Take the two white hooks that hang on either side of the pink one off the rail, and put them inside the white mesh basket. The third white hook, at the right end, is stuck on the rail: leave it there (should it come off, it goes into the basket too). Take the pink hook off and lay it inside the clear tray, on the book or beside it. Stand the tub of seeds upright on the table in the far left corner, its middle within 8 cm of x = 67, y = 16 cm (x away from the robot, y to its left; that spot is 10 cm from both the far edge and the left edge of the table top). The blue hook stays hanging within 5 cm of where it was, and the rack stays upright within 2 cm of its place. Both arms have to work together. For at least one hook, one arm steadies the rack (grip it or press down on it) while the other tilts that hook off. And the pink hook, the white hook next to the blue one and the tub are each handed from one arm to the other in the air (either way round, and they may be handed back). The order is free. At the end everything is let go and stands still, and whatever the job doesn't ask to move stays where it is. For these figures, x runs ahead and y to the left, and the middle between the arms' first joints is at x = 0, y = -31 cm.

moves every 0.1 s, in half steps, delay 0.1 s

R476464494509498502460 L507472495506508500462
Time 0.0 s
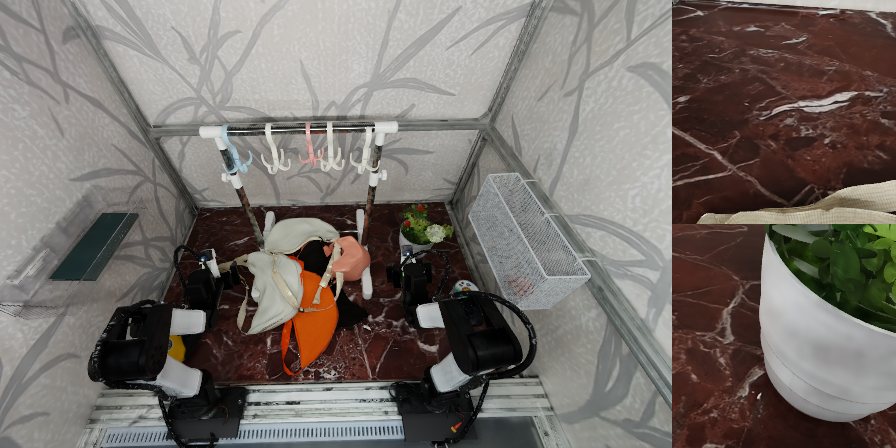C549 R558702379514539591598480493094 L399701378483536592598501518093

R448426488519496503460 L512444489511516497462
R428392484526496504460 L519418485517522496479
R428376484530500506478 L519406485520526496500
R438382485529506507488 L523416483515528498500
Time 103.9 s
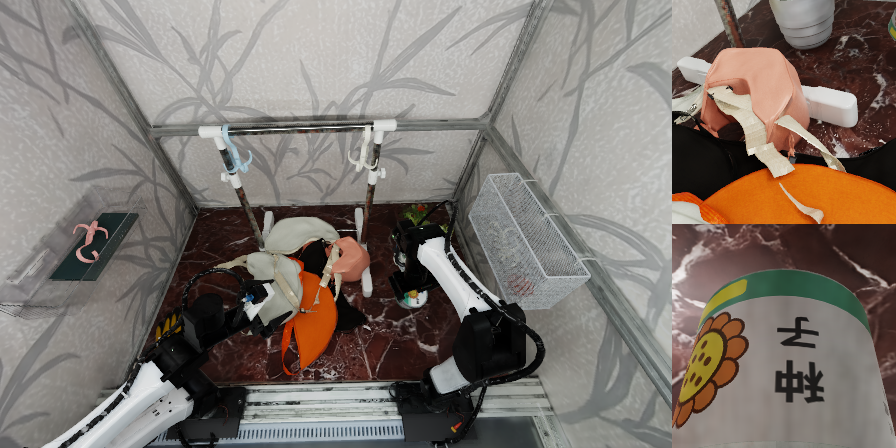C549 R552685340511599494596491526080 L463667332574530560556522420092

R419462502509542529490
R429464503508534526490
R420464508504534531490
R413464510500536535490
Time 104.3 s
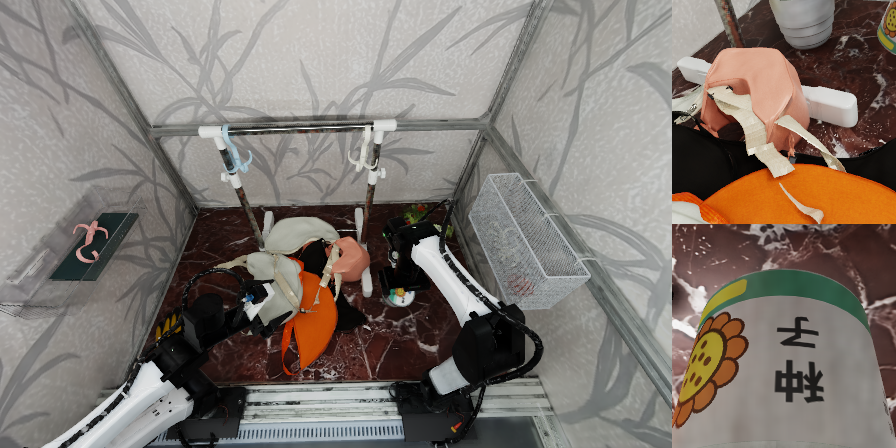C549 R542682339501600494600500510080 L463667332574530560556522420092

R423466511502530531490
R411468511499530534490
R406468512497534536490
R416470513499528531490
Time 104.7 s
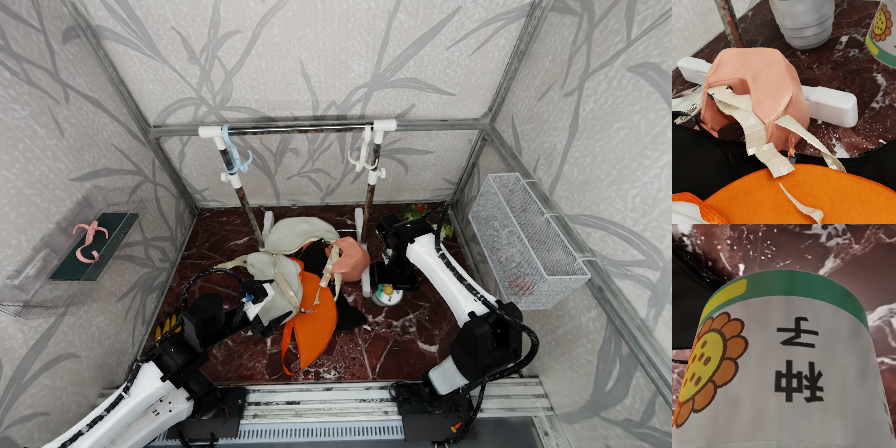C549 R532679339489599493599511496080 L463667332574530560556522420092

R409468514497532533490
R403464517497536533490
R415466520499530528490
R407464519496534529490
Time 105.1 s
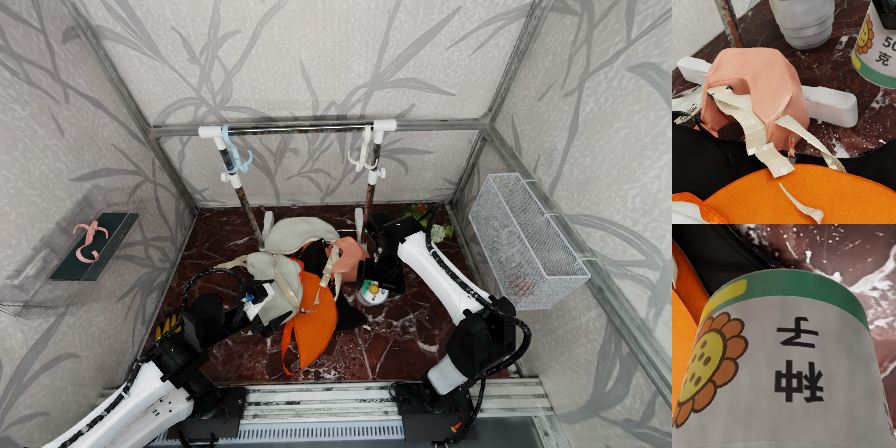C549 R523677339480598491597518483080 L463667332574530560556522420092

R403462517493538529490
R416464518496532526490
R410462516493536526490
R404460516490540523490
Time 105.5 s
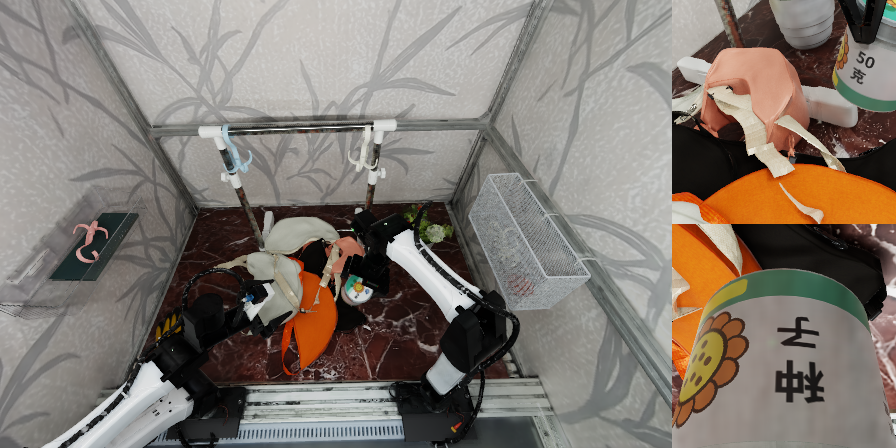C549 R511675339471595490591524466080 L463667332574530560556522420092

R417464514492532520490
R410462513488536519490
R407462513484542518490
R421464512490534517490
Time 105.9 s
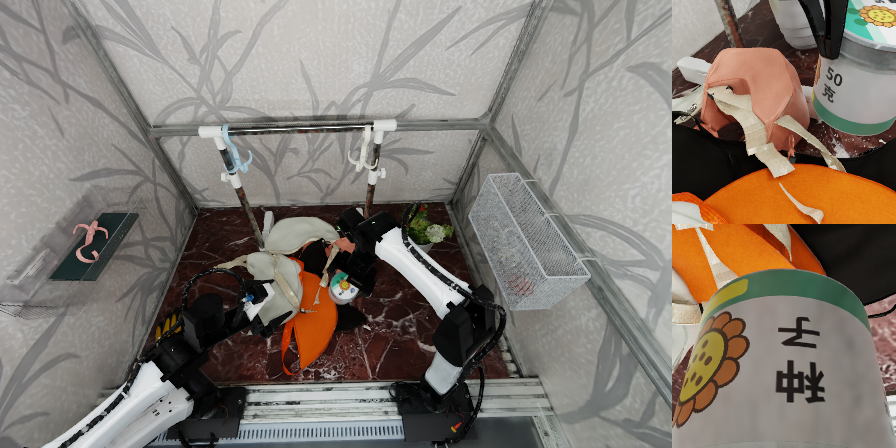C549 R501672340466593489583524451080 L463667332574530560556522420092

R421464507487534518490
R428464505485534516490
R424462509485534516490
R438468506489524515490
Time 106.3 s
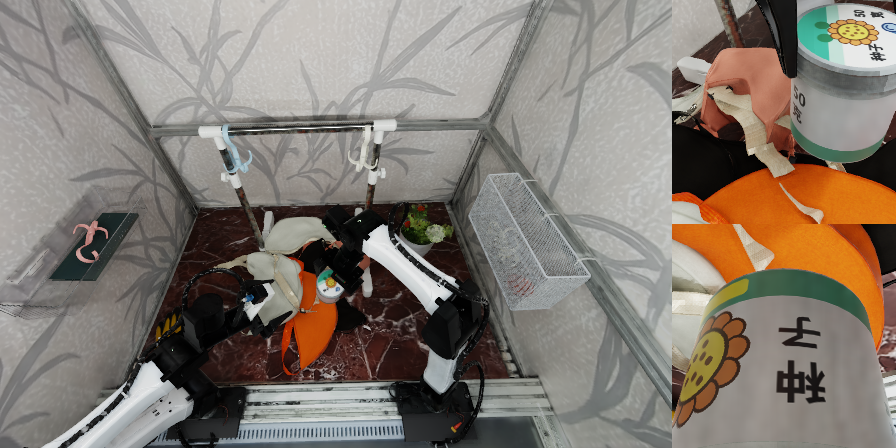C549 R492670341463592488574521436080 L463667332574530560556522420092

R448472504491522513490
R451470504494518513490
R451470504495516514490
R452470502495514514490
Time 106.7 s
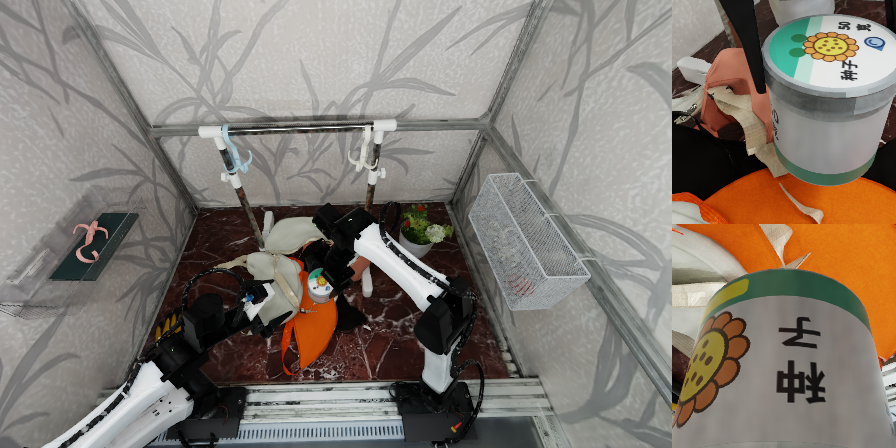C549 R487669341461591487567518428080 L463667332574530560556522420092

R456472504495514514490
R458472505495512514490
R458472505495512514490
R456472504496510513490
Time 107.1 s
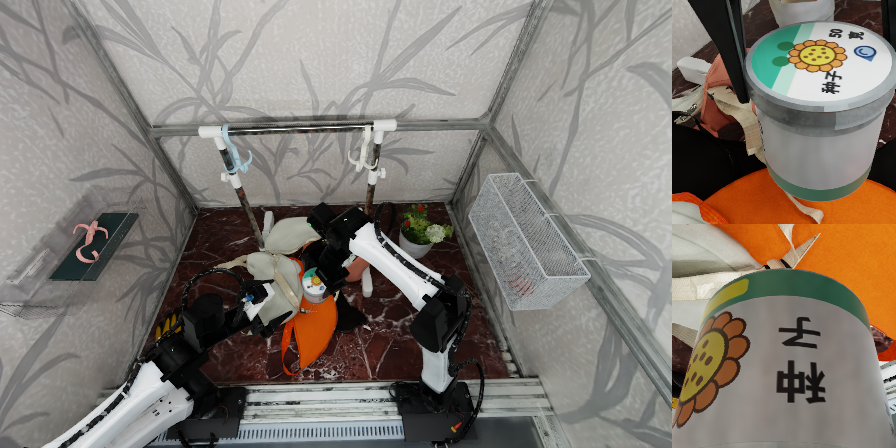C549 R483668341459590486561516423080 L463667332574530560556522420092

R462474500498508514490
R470474500499504513490
R475476501502502513490
R476476503502500513490
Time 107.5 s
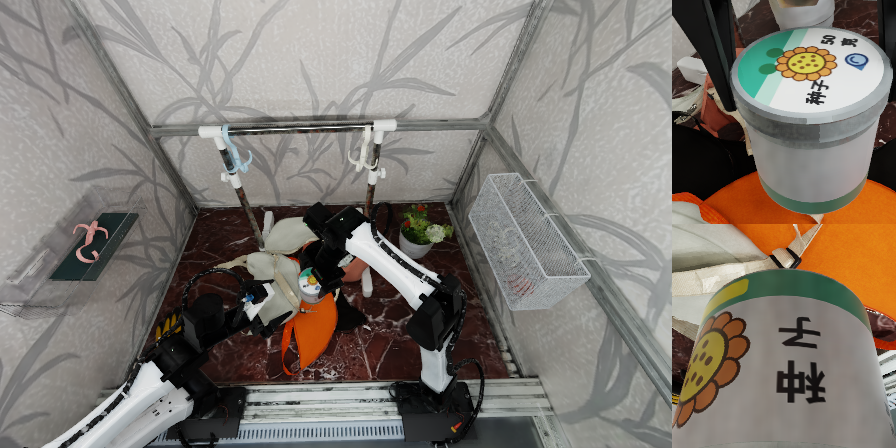C549 R481668341459590486558514420080 L463667332574530560556522420092

R476476503502500513490
R476476503504500514490
R479480502503500511490
R485486502503500508490
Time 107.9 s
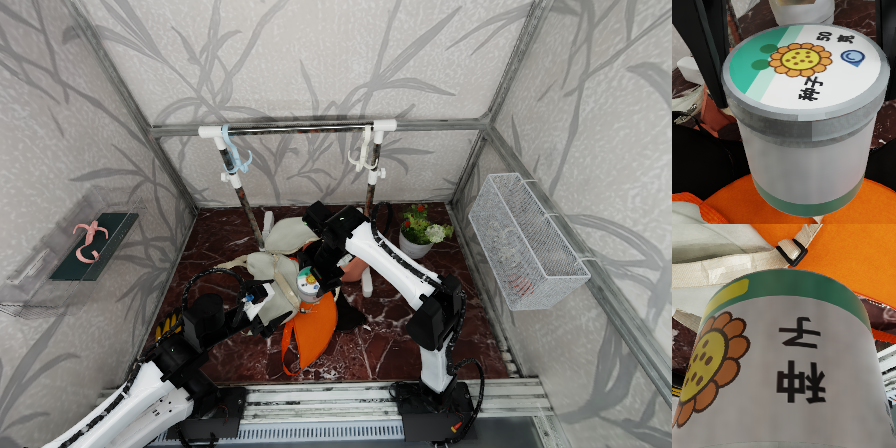C549 R480667341457589486558516420080 L463667332574530560556522420092

R490488505503500506490
R496492504
R497496503
hold
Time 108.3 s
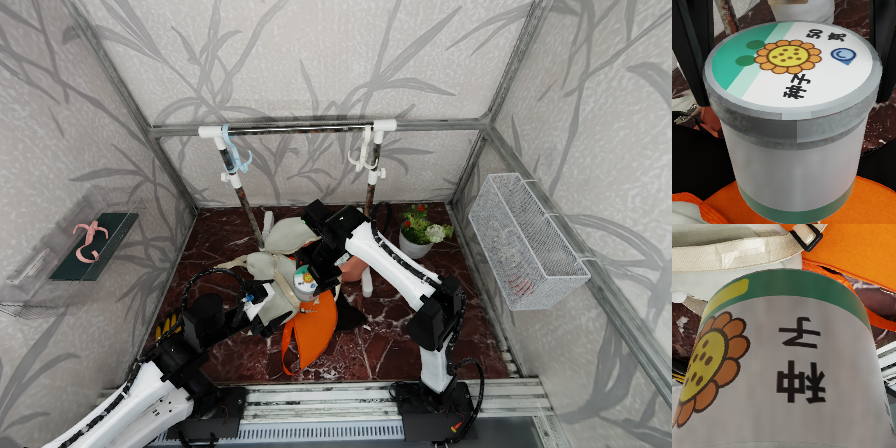C549 R478665341454588487557518420080 L463667332574530560556522420092

hold
hold
L523508516
L547514529
L548514533
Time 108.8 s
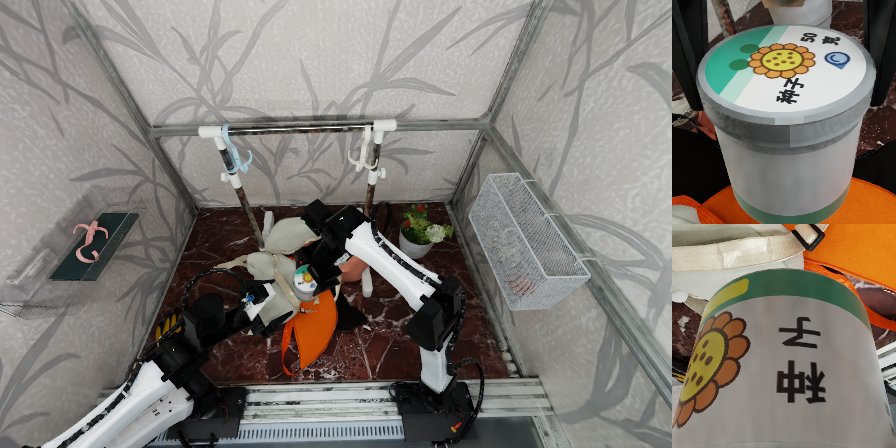C549 R478665341454588487557518420080 L465667332575531559555522419092

L544510540503496497500
L536496541508492494500
L530484535510494492500
L527486533507494493500
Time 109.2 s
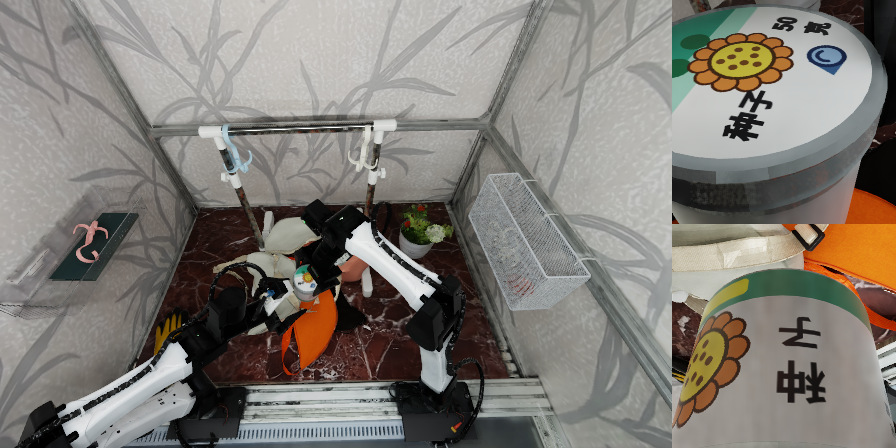C549 R478665341454588487557518420080 L473674336574535557553521418092

L523482531507494493500
L524482530507494493500
L518476525507496493500
L515474522508496491500
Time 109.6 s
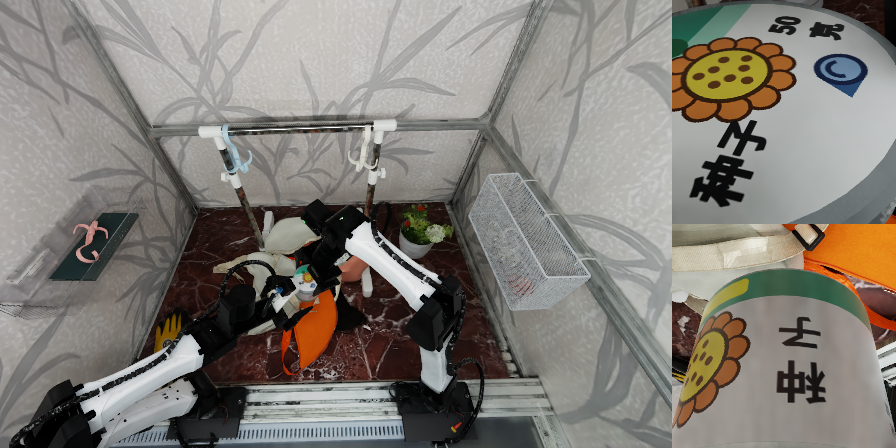C549 R478665341454588487557518420080 L476676339574535557553521418092

L515474522507496493500
L517478523505496494500
L517482523505496494500
L517482523505496494500
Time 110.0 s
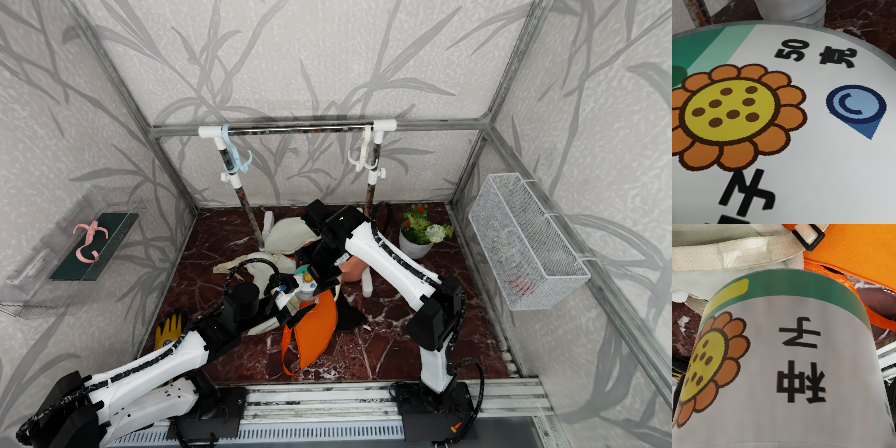C549 R478665341454588487557518420080 L478675341574534558554522418092

L512482519505496494500
L511480515505496494500
L506478511505496494500
L506480511503496494500
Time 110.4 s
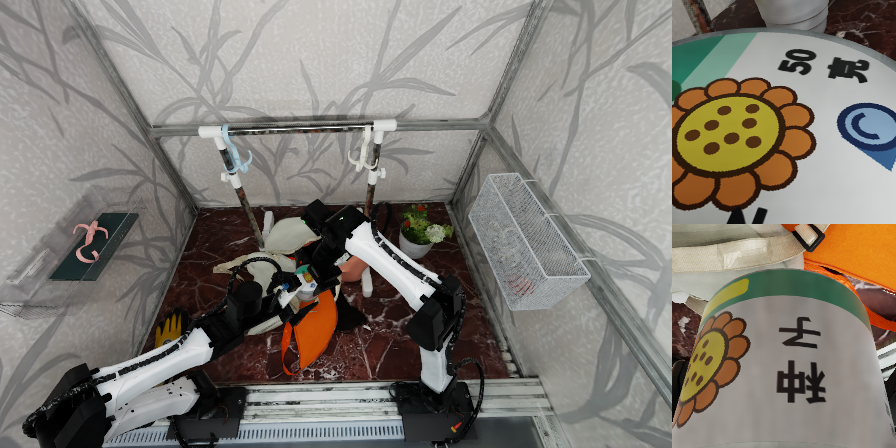C549 R478665341454588487557518420080 L479676342574533558554522419092

L503482511501496496500
L503482511501496496500
L502486510
L500494506
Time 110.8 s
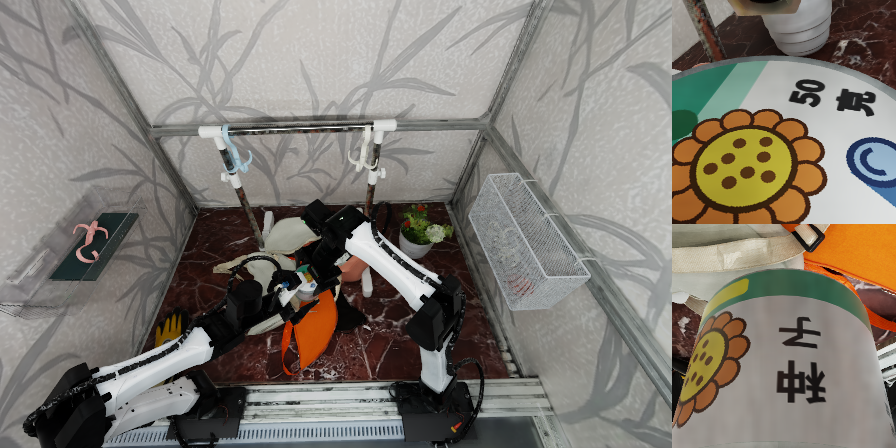C549 R478665341454588487557518420080 L480674343574531559555522419092

hold
hold
hold
hold
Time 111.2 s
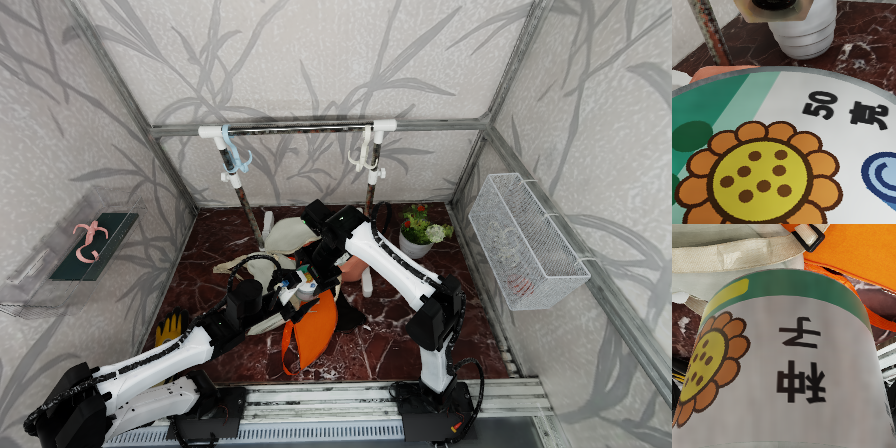C549 R478665341454588487557518420080 L480673344574531560556522420092

L500500500501500501460
L500500500501500501460
L500500500500500500460
L500500500500500500460
